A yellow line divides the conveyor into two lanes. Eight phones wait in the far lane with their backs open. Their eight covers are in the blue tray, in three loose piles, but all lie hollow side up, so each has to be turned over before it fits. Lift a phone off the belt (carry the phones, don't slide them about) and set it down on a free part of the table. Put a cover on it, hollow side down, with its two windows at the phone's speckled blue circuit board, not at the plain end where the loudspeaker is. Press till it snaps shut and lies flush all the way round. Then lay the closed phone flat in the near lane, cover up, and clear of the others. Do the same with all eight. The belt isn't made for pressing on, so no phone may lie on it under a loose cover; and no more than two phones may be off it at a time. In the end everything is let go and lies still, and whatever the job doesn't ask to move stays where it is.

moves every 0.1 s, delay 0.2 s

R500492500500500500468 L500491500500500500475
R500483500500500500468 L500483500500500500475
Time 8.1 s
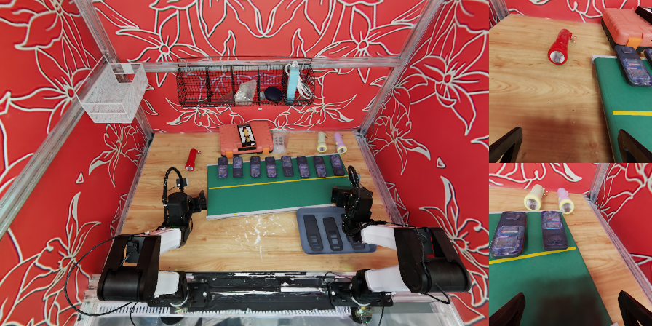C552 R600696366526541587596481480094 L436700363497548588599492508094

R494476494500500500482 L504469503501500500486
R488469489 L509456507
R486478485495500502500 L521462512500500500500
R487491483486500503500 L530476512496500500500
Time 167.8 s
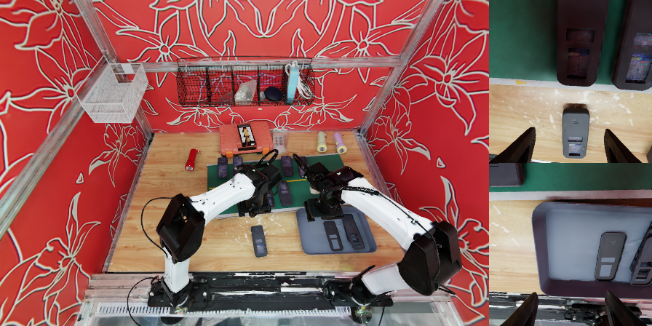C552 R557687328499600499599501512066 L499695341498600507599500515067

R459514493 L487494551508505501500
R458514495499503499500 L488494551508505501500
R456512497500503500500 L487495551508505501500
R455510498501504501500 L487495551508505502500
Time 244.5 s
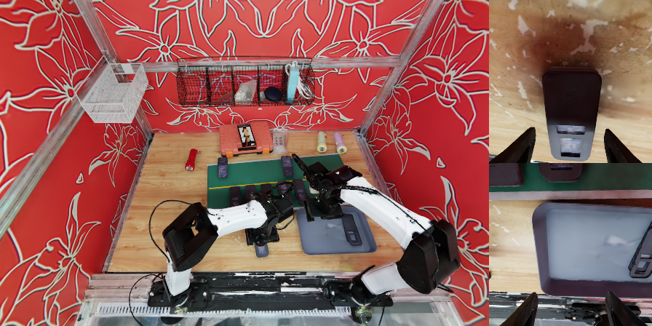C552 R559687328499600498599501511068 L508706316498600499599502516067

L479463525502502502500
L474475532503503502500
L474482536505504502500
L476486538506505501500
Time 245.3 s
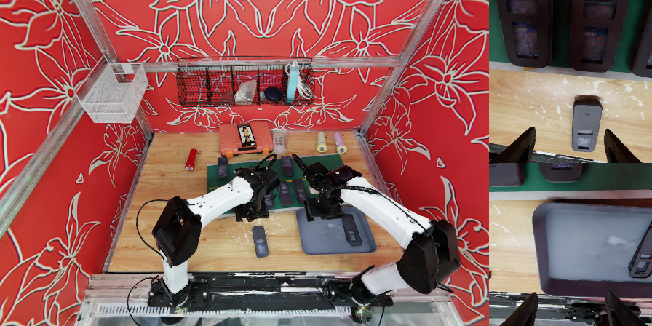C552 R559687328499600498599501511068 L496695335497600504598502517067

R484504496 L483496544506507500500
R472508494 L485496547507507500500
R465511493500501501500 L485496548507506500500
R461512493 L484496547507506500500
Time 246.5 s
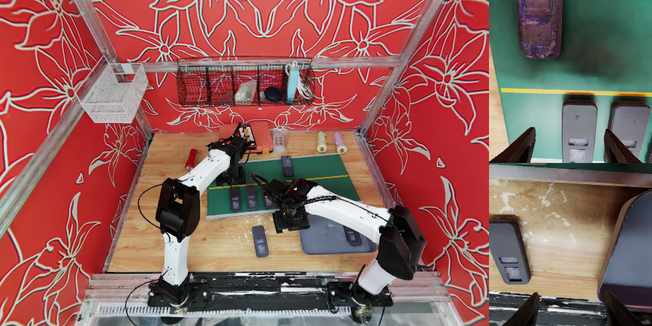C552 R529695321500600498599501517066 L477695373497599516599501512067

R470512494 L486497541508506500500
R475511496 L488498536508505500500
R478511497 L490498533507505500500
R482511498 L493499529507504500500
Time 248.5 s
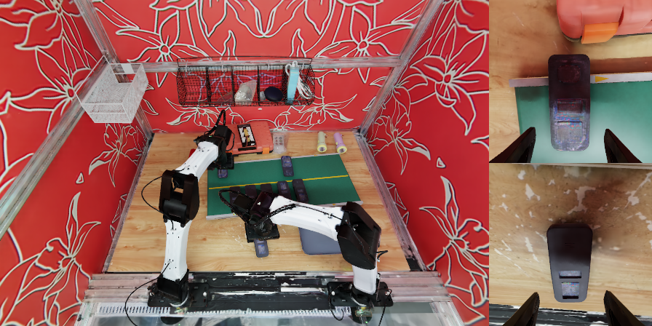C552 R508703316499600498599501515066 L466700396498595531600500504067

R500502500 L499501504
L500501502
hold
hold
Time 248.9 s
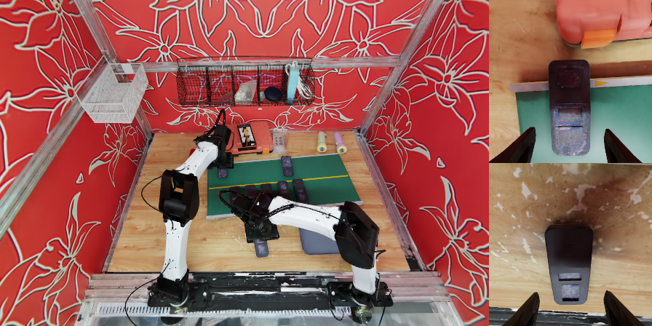C552 R508704316500600498599500515066 L466700397498595532600500503067

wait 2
R500505500500499500500 L501503501
R500510501 L501506501500499500500
R500513501501499501500 L500509501500498500500
R501516501 L500511501
R503516500 L500512500500498500500
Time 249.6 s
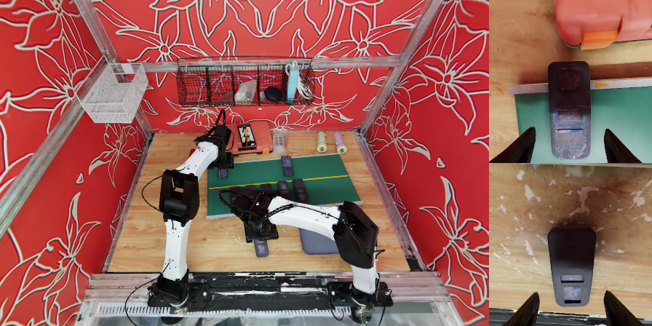C552 R507705317499600499599502515066 L466701398499595533600500503067

R503514500 L500511501
R504514500 L500509501501497499500
R504514500 L500508502501497499500
R505515500500498499500 L500508502501496499500
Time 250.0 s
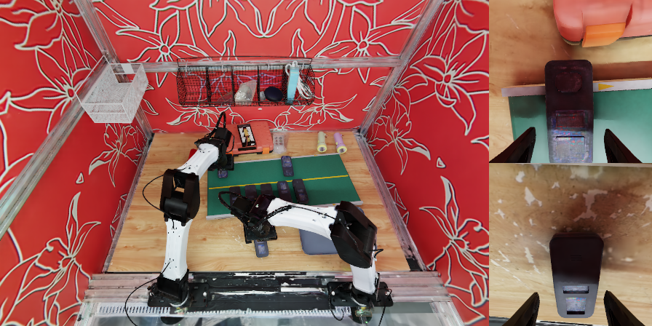C552 R506708317498600499599502515066 L466704398498595532600501503067

R505515500 L500509502501496499500
R506512499 L500507501500497499500
R505508500 L500505500
R505506500 L500503500
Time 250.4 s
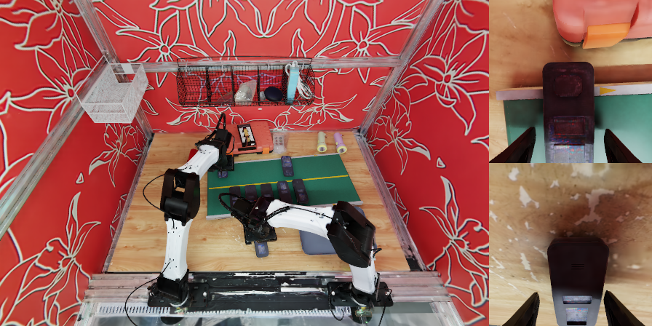C552 R506711317497600499599503515066 L466706398498594533600500505067

R506506499
R507506499
R507506499
R506505499
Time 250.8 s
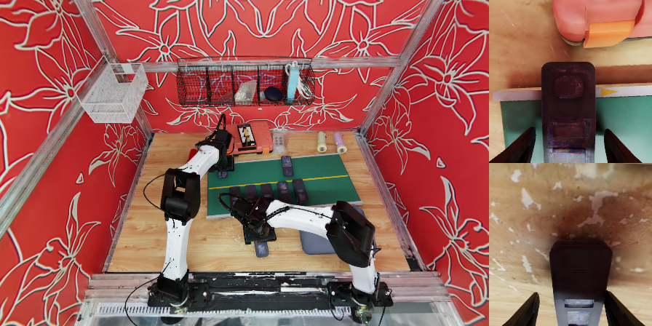C552 R506711317497600500599503516065 L466707398498594533600500506067

R504502500
R502501500
hold
hold
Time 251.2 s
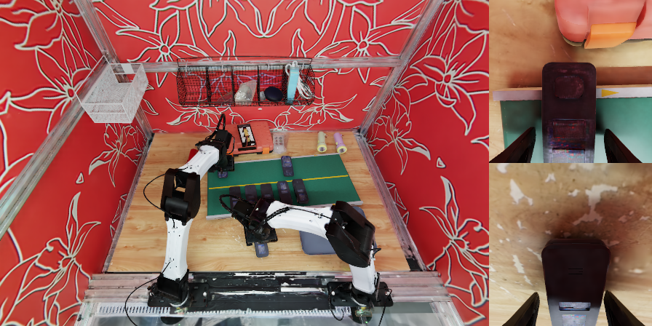C552 R507712317498600499599502517065 L466707398498594533600499507067

hold
hold
R500500501501500500460 L500500499500500500460
R500500501501500500460 L500500499500500500460
R500500501501500500460 L500499500500500500460
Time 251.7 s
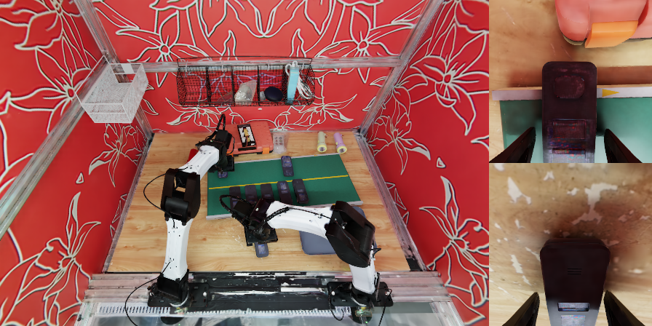C552 R507713317499600499598502517048 L466707398498595533600499507050

R500500501501501500460 L501499500500500500460
R500499501501501500460 L501499500500500500460
R500499501501501500460 L501499500500500500460
hold
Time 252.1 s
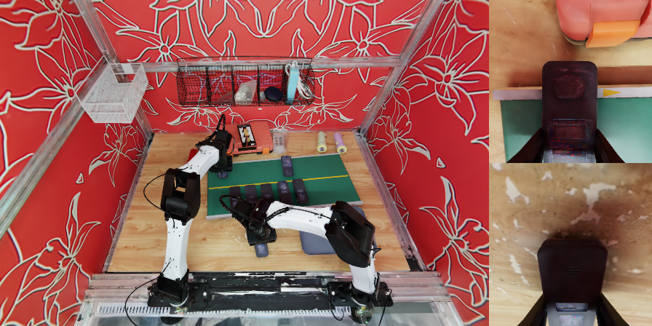C552 R507713317499600499598501517047 L466707398498595533600500507047

hold
R500491501 L501491499
R500482501 L501482499
R500468501 L500469497
R500454501 L500456496
R504445506 L498454485
R511442509 L495455474
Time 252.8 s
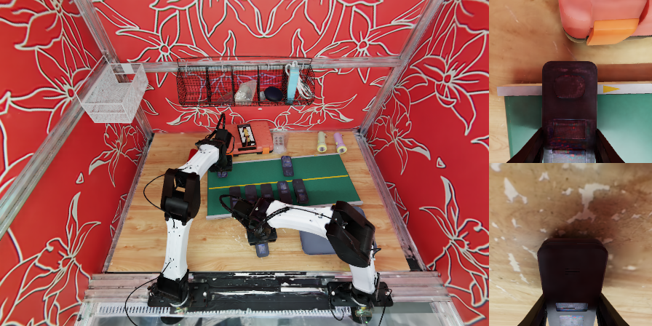C552 R508710317500600499599500517047 L466704397498595531600500507047

R523450514 L491460461
R532459520499500500490 L490463458504501499490
R538471524 L490470459505502499490
R538478525 L492476463507502499490
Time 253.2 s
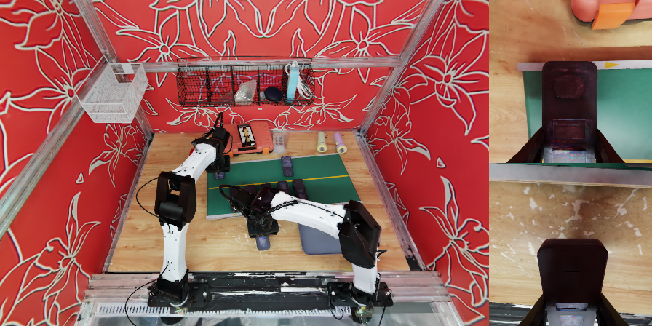C552 R511698321500600500599500515047 L463698386497596527600501508047

R536481525500497502490 L493481466507502498490
R536484523500497502490 L493482467508502498490
R536486523499497502490 L494482468508502498490
R536487523499496502490 L494482468508503498490
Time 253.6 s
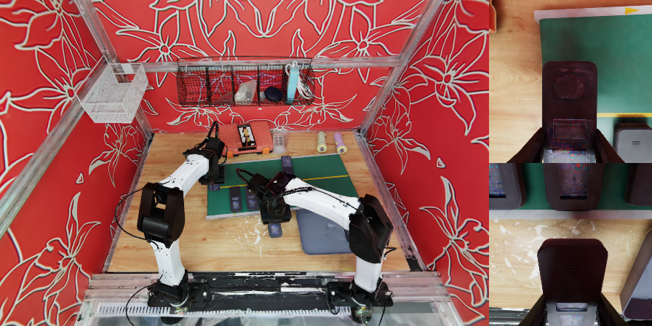C552 R523696331501600499599500512047 L459697371496596526600502507047

R535487523500496502490 L495483468508503498490
R535487522500496502490 L495485467508503498490
R534486522500496502490 L495487466507503499490
R534486522500496502490 L495488466507503499490
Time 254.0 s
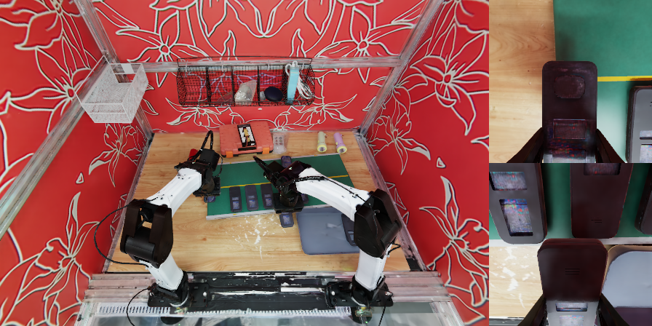C552 R534696341501600498599499511047 L456697358497596528600501507047

R534486523500496502490 L494489466506503499490
R533486525500496502490 L493489465506503499490
R531486527501496502490 L493490465506503499490
R531488528501496502490 L493492463505503499490
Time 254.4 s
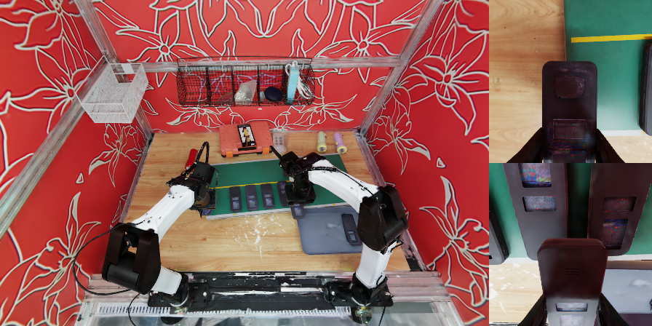C552 R546695349501600497599499510047 L453697345498596529600500506047

R531493527499496501490 L492495461504503500490
R532495526498496501490 L491497459502503500490
R529497524498496501490 L491501459502503500490
R527497522499496501490 L491504459501503500490
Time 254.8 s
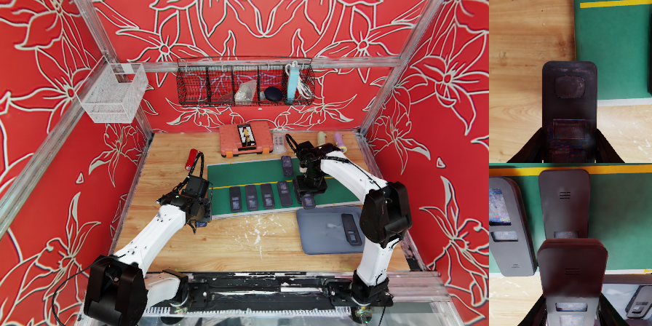C552 R557694359500600498600500510047 L450697333499595532600499504047

R521500517499496501490 L492508463
R517502515499496501490 L493510468
R512504512499496502490 L495512476
R508505511500497502490 L496513481
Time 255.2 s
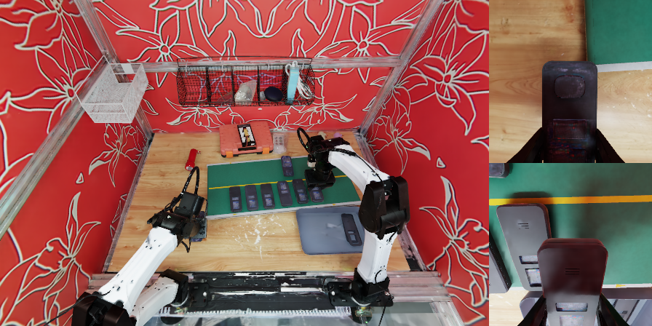C552 R565696364500600497599500510047 L448699322500595533600499503047

R504505509501497502490 L498512488
R502505508502498502490 L499511492
R501506507 L500508497504501500490
R502508504 L501506500505501499490
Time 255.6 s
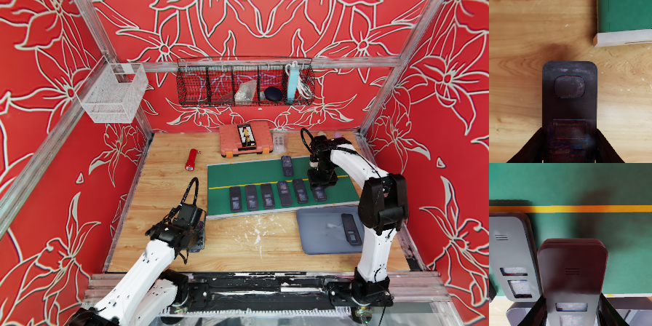C552 R568698367501600497599500512047 L446705315499595530600500502047

R503508503 L501503503505501499490
R503508503 L501502504505500499490
R502508503 L501502504505500499490
R502509503 L501503503505501499490
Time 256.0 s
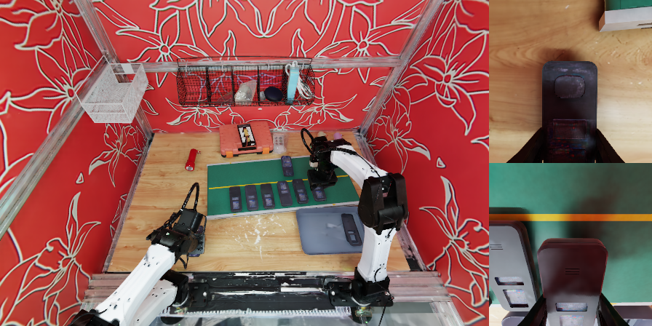C552 R569701368500600498599500513047 L446709313499596529600500502047

R501506501 L501503502505501499490
R501503501 L501503503505501499490
L502500504505501499490
L502498505505501499490
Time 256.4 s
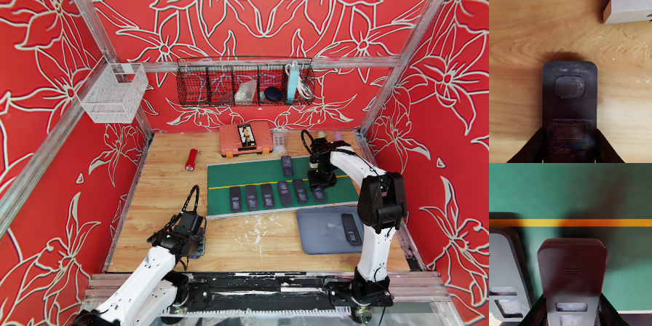C552 R569703369500600498599500513047 L445711312499596529600500502047

L502495506505501499490
L502495506505501499490
L502496505504501499490
L502496505504501499490
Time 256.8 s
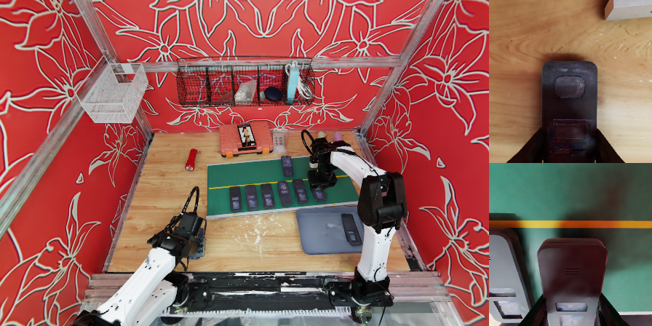C552 R570703369500600498599500513047 L445712312499595530600500502047

R498499499 L501496504504501500490
R498499499 L501498502
R498499500
R498499500
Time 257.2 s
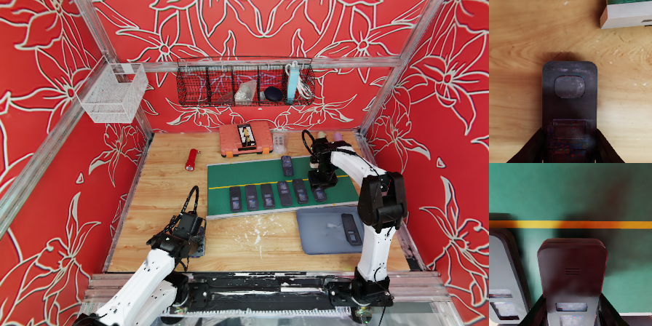C552 R570704369500600498599500513047 L446711313500594534600499501047

R498498501
R499498501
R499498501
R499499501
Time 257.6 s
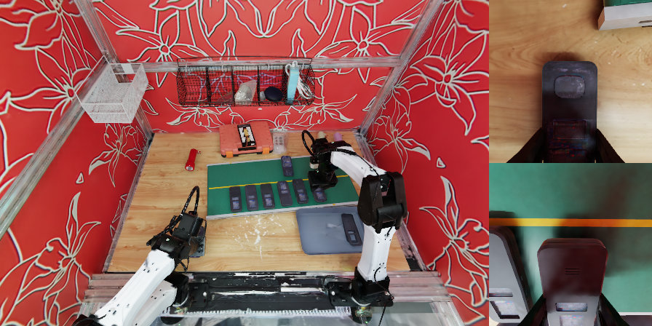C552 R570704368500600497599500513047 L446711313500594534600500501047

R499499501
R500499501
R500499501
R500499501
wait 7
R499501501 L500502500
R499502501 L500504500
R499504501 L500505500
R499506501 L500505501
R499507500 L500504502
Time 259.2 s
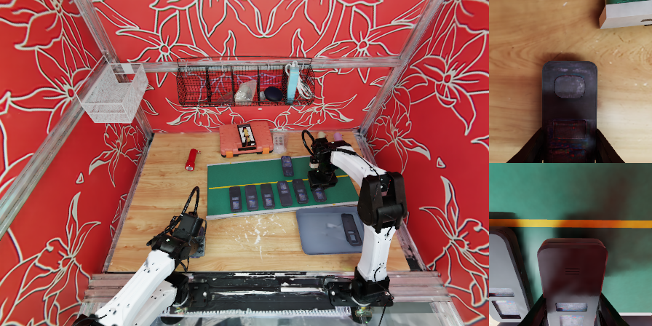C552 R570704369500600497599501513047 L446712313500594534600500501047

R500509499 L500504502
R500509497 L500505502
R500509496 L500506502
R500509495498500500515 L500504501
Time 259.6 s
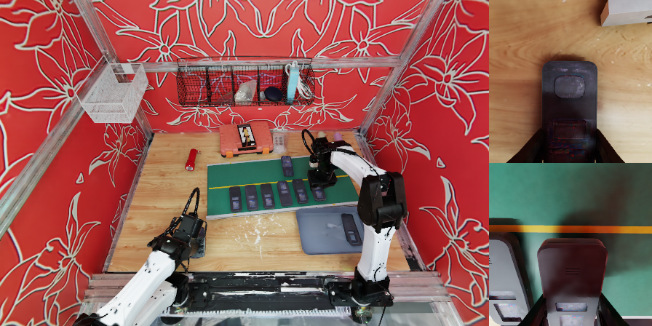C552 R569704370499600500599501513047 L446713313500594535600500501047

R500509494497500500515 L501502502
R501509494497500499514 L501501502
R501509493497500499500 L500501502
R501508494 L500501502
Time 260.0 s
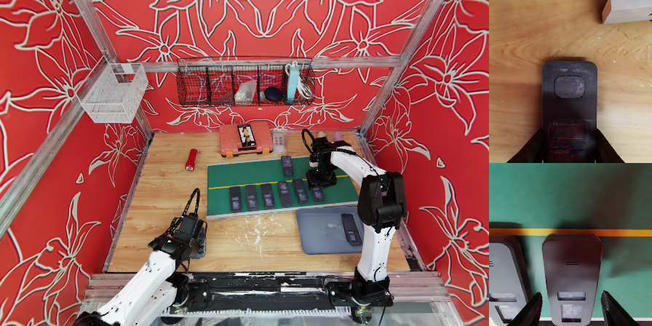C552 R569704370499600500599501513060 L446714313500594534600500501047

R501506496 L500501502
R500503499 L501501502500500499522
R500502499 L501501501500500499522
L501501501500500499520
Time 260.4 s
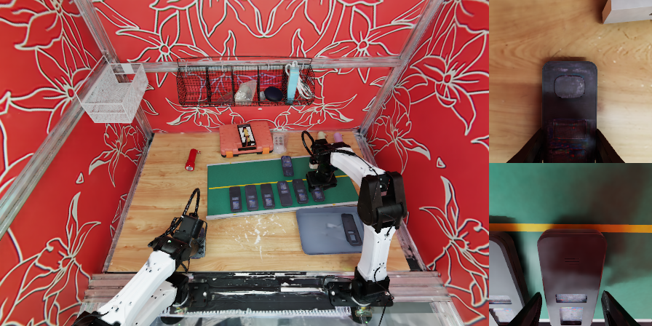C552 R570705369499600498599501513061 L446714313500594534600500501047

hold
hold
L500501498
R500492500 L500501498
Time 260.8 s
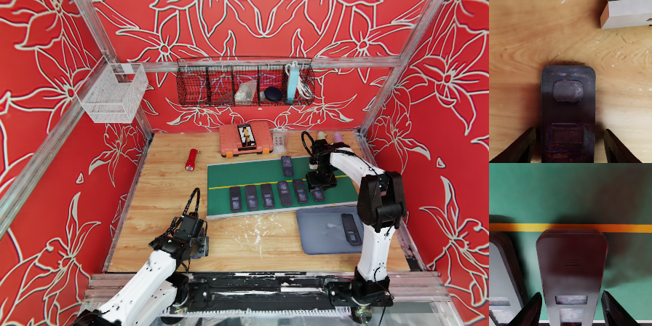C552 R570706369499600498599501513061 L446714314500594535600499501067

R500484500 L500501498
R503473495 L500495497499501499500
R506463492 L500490496499501497500
R512465480 L501482496498502495500
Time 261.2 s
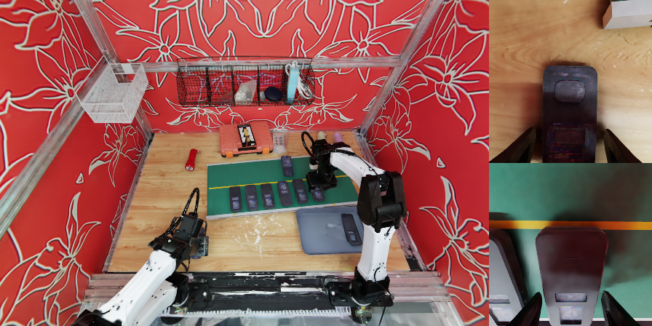C552 R570704368500600496599501513061 L446714314500594535600499502067

R517466471502501501500 L502473497499502493500
R522472464504502501500 L504471499499503493500
R524480462503502501500 L504474497499504494500
R523487464503501501500 L504484495498504496500
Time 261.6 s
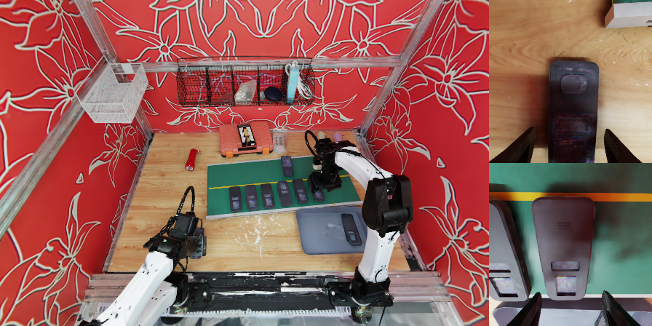C552 R574698361500600495599501512061 L445709313505594534600494503067

R522490469504501501500 L503490495498504498500
R522490470505501501500 L503494497499503499500
R521490470506500500500 L502493500
R521490470506500500500 L502493502
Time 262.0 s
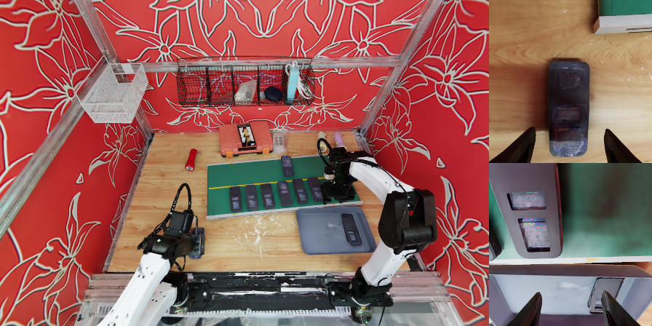C552 R581698347500600493600501509061 L446707312508594532600491501067

R521491470506500500500 L502492502
R522492471505500500500 L502493503
R521493471505500500500 L501495502
R519496474504499500500
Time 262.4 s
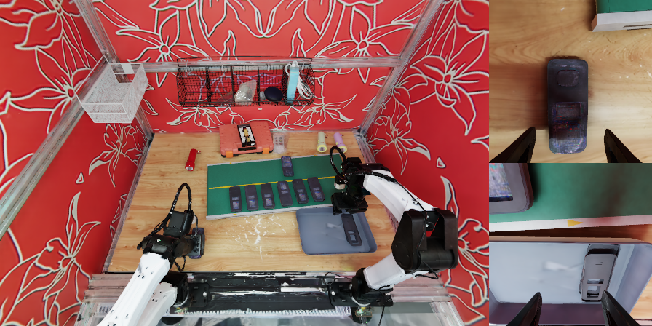C552 R588697336499600495600502506061 L446705312509594532600491500067

R516497476504499500500
R514500481504499500500
R512501484504498500500
R509502489504498500500
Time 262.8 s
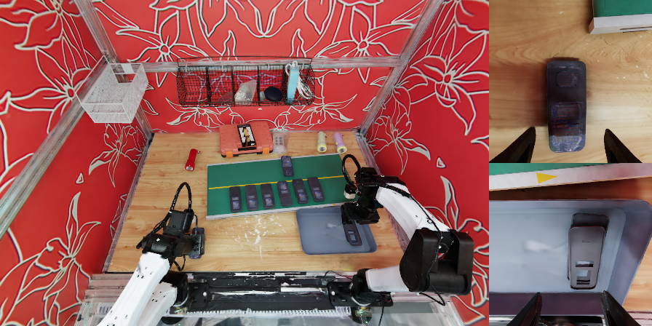C552 R594698327498600495600502505061 L446705312509594532600491500067

R508503493504498499500
R506503496504498499500
R505503498504499499500
R505502499505499499500
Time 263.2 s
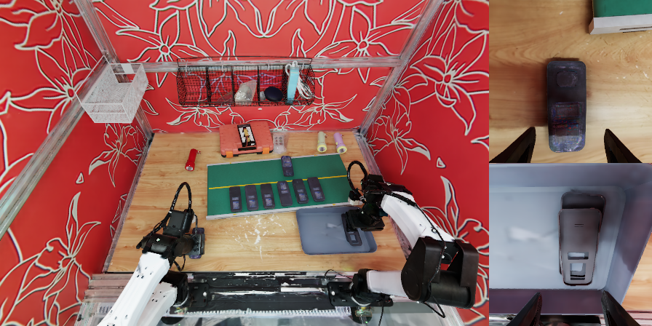C552 R596701322498600495600502505061 L446705312509594532600491500067

R504501500505499499500
R505501500505499499500
R504501501504499499500
R505501500504500499500
